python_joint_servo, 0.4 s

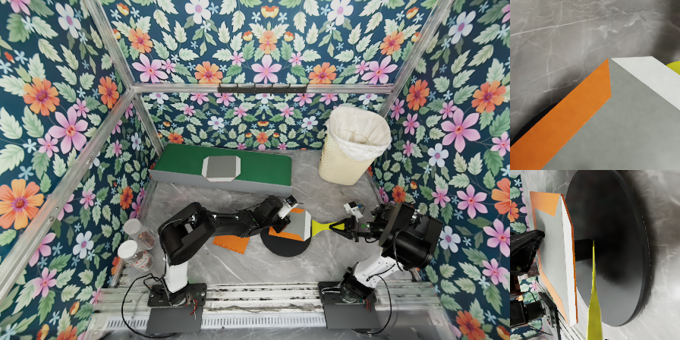R joints -36 94 44 -69 -58 -37, 211 -283 100, 28 84 -47, -11 -46 -88, 7. L joints -57 107 57 13 2 1, 268 -110 89, 41 -68 -61, -86 -51 0, 0. Camera -146 42 898, 64 -2 -77, -2 -100 1
right.servo_j([-0.627, 1.642, 0.763, -1.208, -1.014, -0.641])
right.gripper.move(0.007)
left.servo_j([-0.990, 1.868, 1.000, 0.225, 0.041, 0.026])
left.gripper.move(0.000)

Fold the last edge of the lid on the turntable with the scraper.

right.servo_j([-0.574, 1.626, 0.756, -1.228, -1.110, -0.644])
right.gripper.move(0.000)
left.servo_j([-0.996, 1.886, 1.005, 0.201, 0.033, 0.013])
